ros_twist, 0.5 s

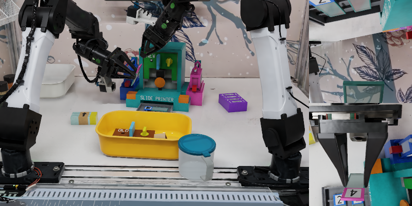R 356 23 209, 27 54 -80, 95 -30 11, 43. L 374 68 132, -20 -89 -41, 94 -30 18, 25. Camera -704 -27 467, 93 2 -37, 3 -100 0

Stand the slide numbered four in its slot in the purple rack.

right_twist: {linear: {x: -0.001, y: -0.001, z: -0.002}, angular: {x: 0.00, y: 0.00, z: 0.01}}
right_gripper: {position: 0.042}
left_twist: {linear: {x: 0.000, y: 0.000, z: -0.001}, angular: {x: 0.00, y: 0.00, z: 0.00}}
left_gripper: {position: 0.020}
